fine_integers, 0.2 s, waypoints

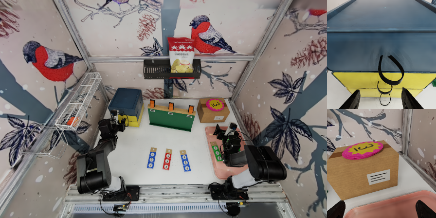R 362 -353 127, 97 -20 -15, -22 -97 -9, 96. L 415 356 161, 93 -11 -35, -12 -99 -2, 53. Camera -116 61 899, 64 0 -77, -1 -100 -1
36156,-35255,12693,23034,-3522,19977,9560,41481,35626,16100,25303,-1711,17600,5261

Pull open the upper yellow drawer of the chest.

36159,-35247,12706,23029,-3519,19980,9560,41968,35524,13298,25769,-1540,16880,5324
